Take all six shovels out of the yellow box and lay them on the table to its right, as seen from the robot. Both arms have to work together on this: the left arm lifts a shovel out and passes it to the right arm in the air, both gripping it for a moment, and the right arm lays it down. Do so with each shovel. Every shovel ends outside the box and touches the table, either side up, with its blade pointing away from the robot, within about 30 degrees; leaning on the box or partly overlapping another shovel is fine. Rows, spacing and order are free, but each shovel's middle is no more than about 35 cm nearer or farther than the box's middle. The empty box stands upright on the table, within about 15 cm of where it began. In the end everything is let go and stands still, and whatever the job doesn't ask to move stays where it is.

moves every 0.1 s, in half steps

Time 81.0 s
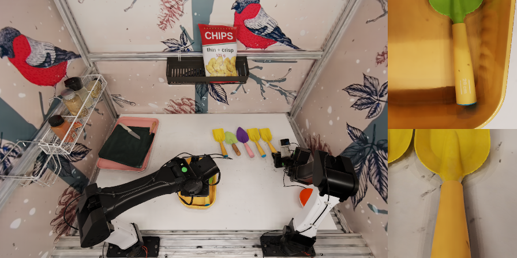C549 R609713393490552585599503510024 L503682325516596523599484500032

R498500496
hold
hold
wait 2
R502500500498502500522 L504510506496500502500
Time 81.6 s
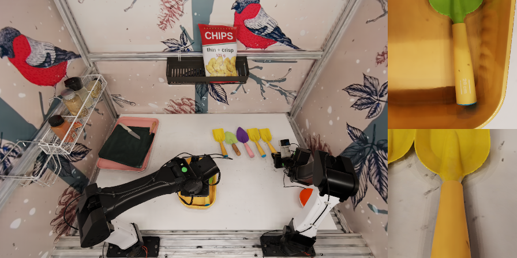C549 R608713392489552585599503510025 L503682325516596523599484500032

R502500500498500500522 L509520513494500502500
R502500500498500500520 L518540525488498505500
L527556538483498507500
R502476496 L540568551479496506500
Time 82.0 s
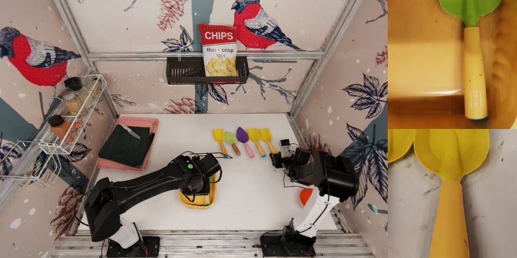C549 R608713392489552585599504510045 L503690328509598517599490503032

R503452490 L550566558480498502500
R502404480 L552566554482498499500
R498366474 L547568546484500497500
R464380447 L538568529490502495500
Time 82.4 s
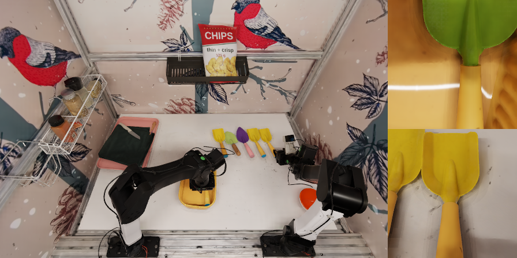C549 R609698389491549587600502510045 L508702336505600507600495507032

R432412426498496502500 L534568521494502494500
R399458402492496503500 L529562514499502492500
R380488388485496507500 L521562510498502494500
R386492391486500505500 L515556507
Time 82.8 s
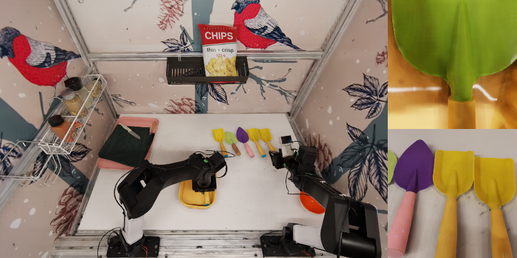C549 R592685376485546587599501516045 L511711338506600507600493507032

R398484398490504503500 L515548507
R424490416490508503500 L513538507
R449504432488510503500 L512532505
R487520459484514501500 L508524503
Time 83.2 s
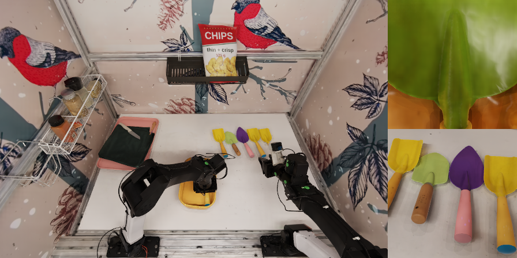C549 R577679364481544588598502520045 L512715339508599508599492507032

R504528476484514501500 L506520500
R511524487488512499500 L502518498
R507516490492508499500 L502516496
R503512492496506500500 L500516496494502502500
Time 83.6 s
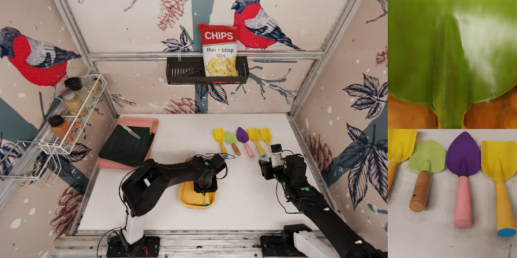C549 R578681362485548586599503516045 L513715339508599508599491507032

R502510494 L500516496494502502500
R502506494 L500514496
L502506498
hold
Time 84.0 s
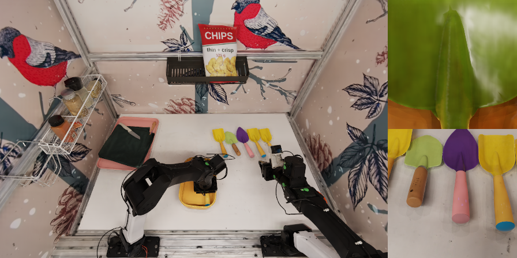C549 R578682362486549586599503514045 L513716339508599507599492506032

hold
hold
hold
R481496486 L500504502500500500468
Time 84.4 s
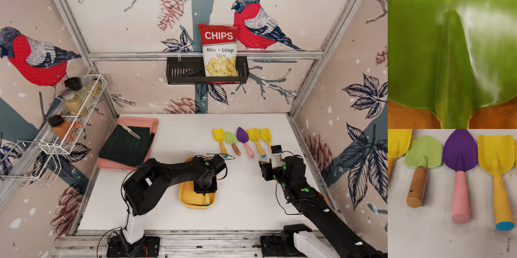C549 R578682362486549586599503514045 L513716339508600506599492506032

R464488471 L500504500500500500468
R434482447500498500500 L502502500500500500481
R421482430500500500500 L502502500500500500481
R412492419 L500482502500498500481
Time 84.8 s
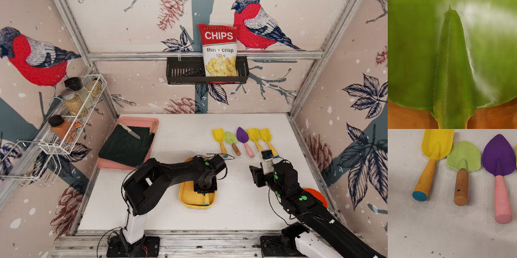C549 R565678354479547586597503523045 L513717339508600506599492506020

R416498417498512498500 L498460504
R424498422498520498500 L494418506500496500490
R429484430504524500500 L491378509502494498490
R427474438508528503500 L491366511502488498490
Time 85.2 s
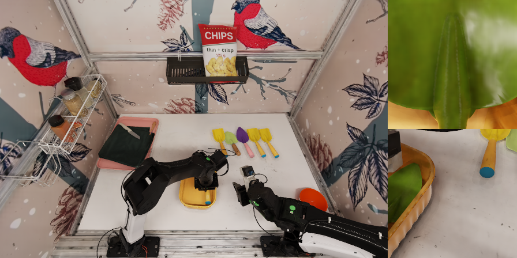C549 R542680335472550582595501532045 L514709340508600505599492507020

R422468440512528505500 L487368509504486498490
R420466442511526507500 L489390517502474500490
R420468444511524509500 L488412523502462502490
R441468459511522511500 L488432525502460502490
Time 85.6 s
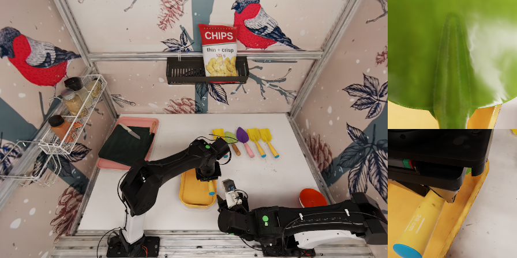C549 R525678322475549583595499530045 L516694345510599507598489517020

R456474471511518509500 L488452523500462504490
R487480493510516505500 L483474511499472508490
R500482504508512503500 L484482503499482508490
R507484511508510501500 L484482499502488506490
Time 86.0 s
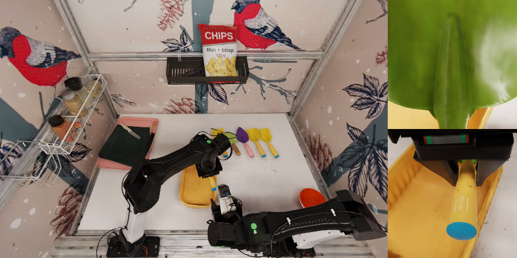C549 R521677318477547585597502525045 L515692346508600506595491528020

R505486510506508498500 L486478501504492504490
R503486508506506498500 L490478503506494502490
R503486508506506498500 L492478505506494500490
R502488506506504498500 L492480503506496500490
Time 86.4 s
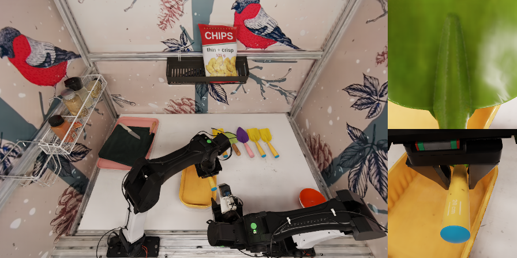C549 R521676319478546586597503523045 L515692346506600506595493530020

R502494506504502496500 L494482502
R502498504 L498482502
L500482502
L502484500
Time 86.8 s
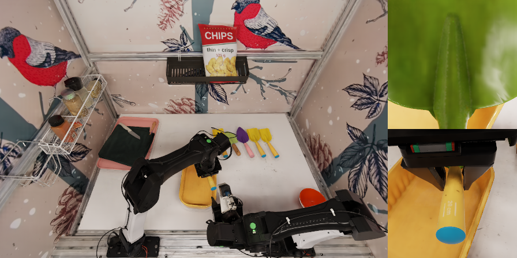C549 R521676319479545587597501522045 L514691347505600507595493531020

L500488500
L500496500
L500502498
L500506498
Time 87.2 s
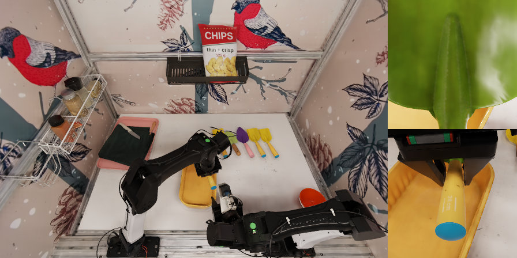C549 R521675319479545587597501523045 L514689347507599508595491531020

L500506500
L500506500
L500506498
L500504498
L500504498
L500504498
L500504498
L500504498
L500504498
L500504498
R493506517500504502500 L500504500
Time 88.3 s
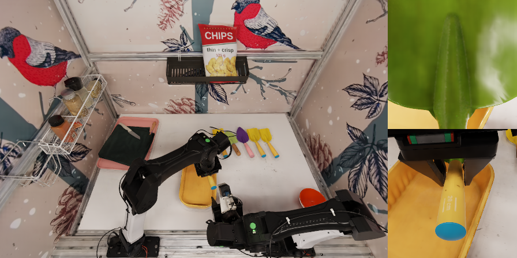C549 R521675319479545587597501523045 L514689347507599508595491531020

R485514535500508502500 L500504500
R479524561500510502500 L500504500
R472532574498508502500 L500504498
R473532568 L500504498
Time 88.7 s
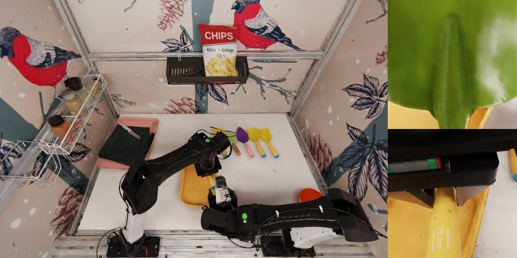C549 R519678329486544589599500515045 L514689347507599508595491531020

R474536556
R479532534498492502500 L500504500
R484528525498492500500
R489520511498492500500
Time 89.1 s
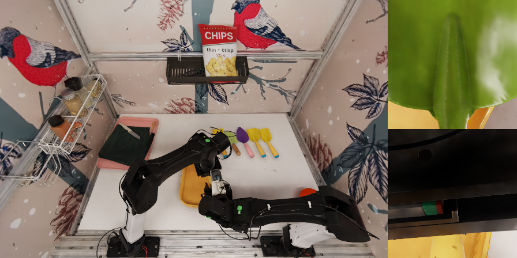C549 R517681336486544589599501515045 L514689347506599508595491531020

R494516504498494500500
R498516498
R502518498
R504520498
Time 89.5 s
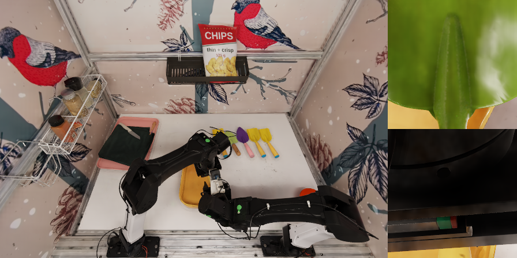C549 R516681336484543589599502517045 L514689347506599508595491531020

R504520498
R504516498
R502510500
hold
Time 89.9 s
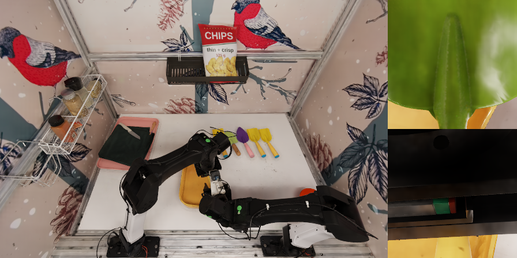C549 R516683336484545588598501518045 L514690347506599508595492531020

hold
hold
hold
hold
R502500500500500500460
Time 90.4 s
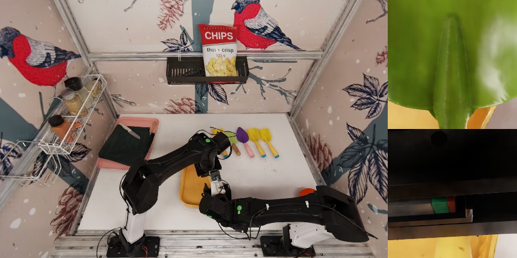C549 R516683336484545588598501518035 L514690347506599508595492531020

R502500500500500500460
R500498500500502500475
R500498500500500500477
R500498500500500500477
R500498500500500500477
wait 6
L500498500500500500514
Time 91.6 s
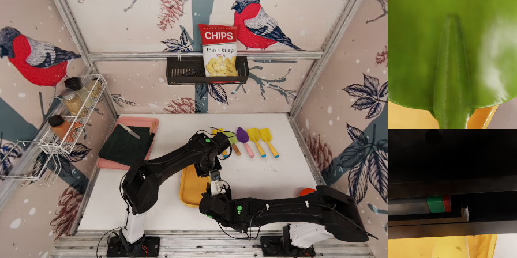C549 R516684336484545588598501518024 L514690347506600508595492531020

L500498500500500500514
L500500500500500500512
R498496500
R498496500
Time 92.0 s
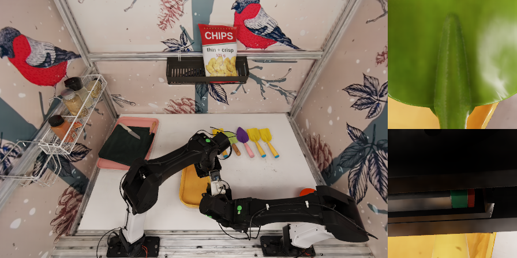C549 R516684336484546588598500518024 L514690346506600507595492531032

R498496502
R498494502 L496474504504498500500
R498496502 L491448507506498502500
R520498500 L479428508510498503500
R542498497 L461422505510498505500
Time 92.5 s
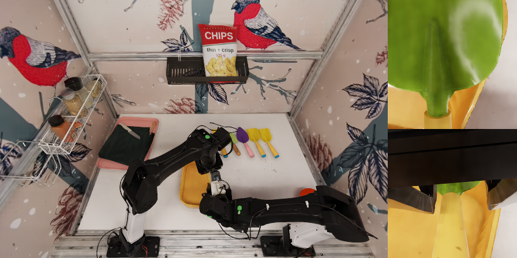C549 R517684336484546588598500518024 L515683348508599510594489531032

R588502505 L413444489505498508500
R619504511 L375450478506498506500
R632506536502502504490 L373460476506500504500
R624508554 L391468477504504504500
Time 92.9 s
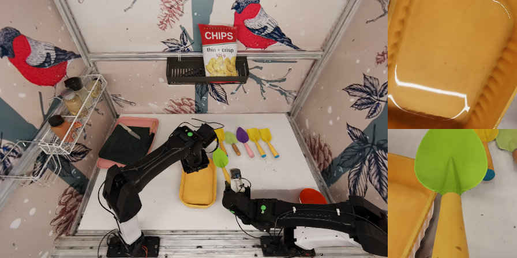C549 R539685340488545588599501512024 L499676345507599512593489535032

R613512567 L441486487504506504500
R603512566502490500490 L468500494502508506500
R591510565502484500490 L485506493500506506500
R583508567504478500490 L486502495500506504500
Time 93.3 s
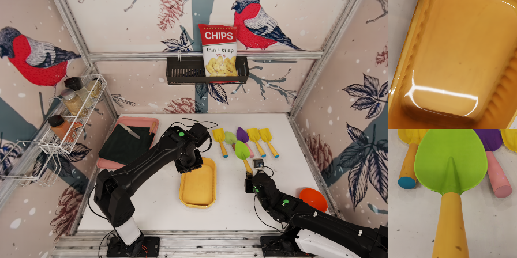C549 R564689352498547588600501502024 L495675345507599513594490533032

R579506568504476502490 L486502495
R575502570508472503490 L488502497
R571498572510470503490 L490500497
R568496576512468503490 L492496499
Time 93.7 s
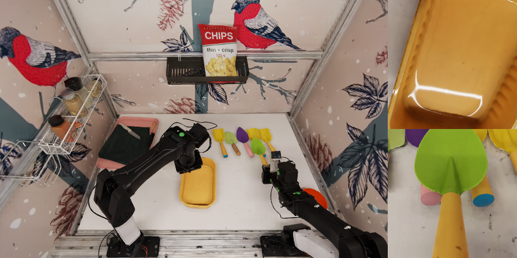C549 R583693362501552586600501498024 L494675345506599512595491531032

R570484584518468503490 L494496500
R573464596524470504490 L494496500
R578456602530472502490
R584462601528474498490
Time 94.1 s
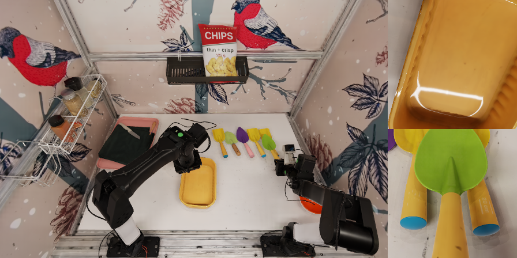C549 R602698373498554584600505499024 L494675344506599513595490531032

R585486595526476498490
R585508589522478498490
R574524578520478498490
R565528569518480495490
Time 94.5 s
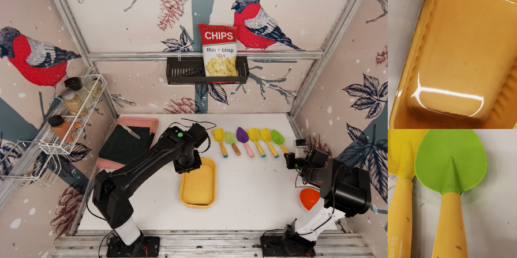C549 R621704385496551586600506501024 L494675344506599513595491531032

R536526553518480495490
R515528537518482495490
R494520524516484497490
R489518513512488499490
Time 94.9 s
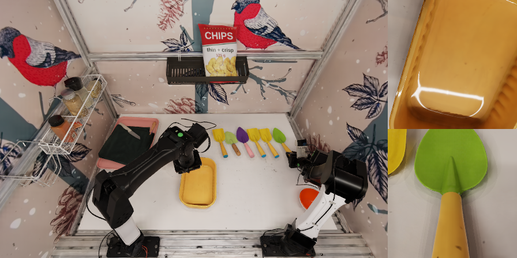C549 R627711392493546588600504506024 L494675344506599513595491531032

R488514505506490500490
R488512501502492502490
R486510499500492502490
R486510499500492504490
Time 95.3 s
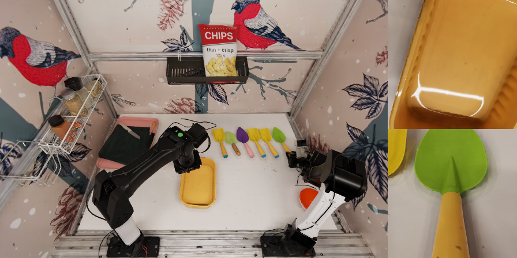C549 R627711392493545589600502507024 L494675344506599513595491531032

R486510499500492504490
R486510499500492504490
R488510497500494504490
R488510495500494504490
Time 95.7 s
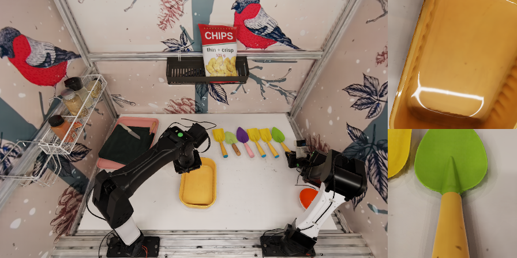C549 R627711393491544589600503509024 L494675344506599513595491531032

R492508495
R494508496
R496506496
R496506496
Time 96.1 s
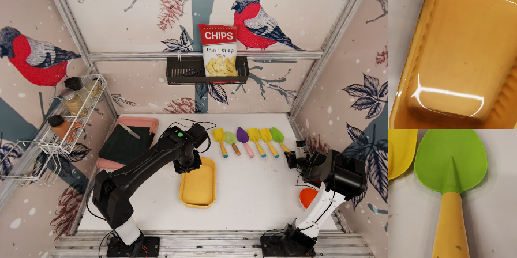C549 R626711393489543590599503511024 L494675344506599513595491531032

R498506496
R498506496
R498506496
R498506496
R498506496
R498506496
R498506496
R498506496
R498506496
R498506496
R498506496
R498506496
R498506496
R498506498498502500523
R498504498498502500523
R500504500498502500520
R507488509
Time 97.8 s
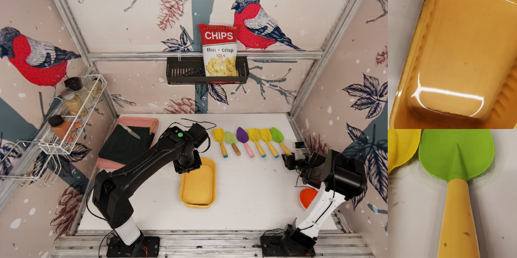C549 R625714391488545588599505511045 L493675344506599513595491531032

R507488509
R509488509
R507488509
R507488509
R508470505
R508452499
R507412489
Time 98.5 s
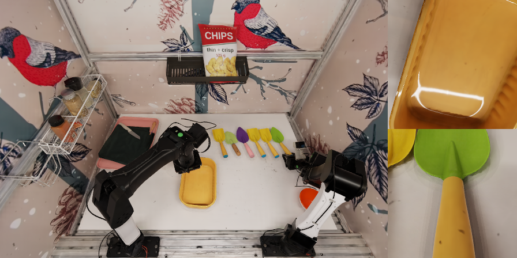C549 R626713391489547587599505509045 L493675344506599513595491531032

R505376482506498498500
R505358466508498497500
R500368448506496498500
R490406445504494500500
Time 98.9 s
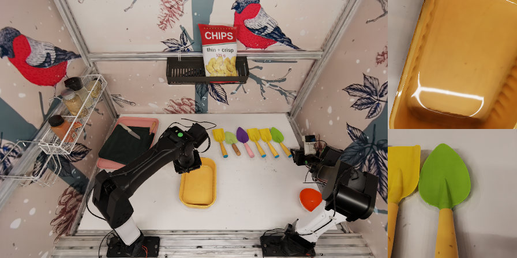C549 R628693385493545589600503506045 L493675344506599513595491531032

R484440447502492502500
R481474464500490504500
R480492476500490504500
R483492489502490502500
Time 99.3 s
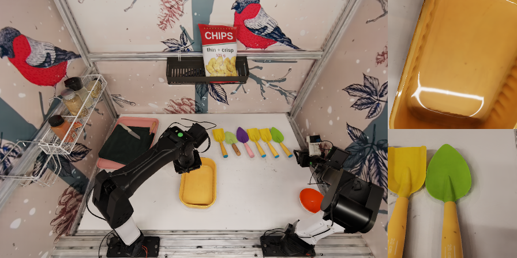C549 R628689381493547588600505506045 L493675344506599513595491531032

R485486493506490498500
R488480497508492499500
R488478497510492497500
R492478499508494497500
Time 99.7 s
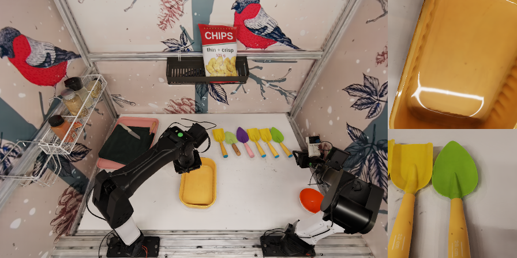C549 R626689380490547588600506508045 L493675344506599513595491531032

R496480502508494497500
R500486504506496496500
R502492504
R502494504
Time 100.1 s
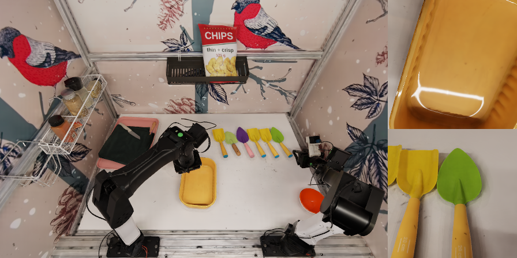C549 R626688380489545589599505511045 L493675344506599513595491531032

R502496502
hold
hold
hold
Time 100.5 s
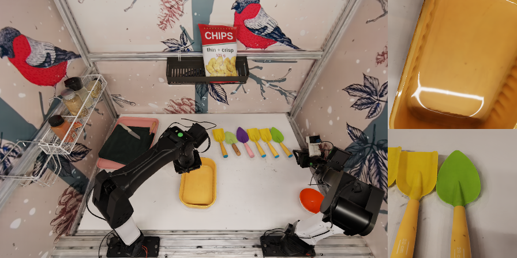C549 R626687380489544589599504511045 L493675344506599513595491531032

hold
hold
hold
hold
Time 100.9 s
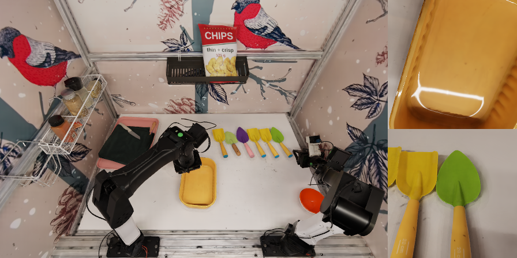C549 R626687380489544589599504511045 L493675344506599513595491531032

hold
hold
hold
hold
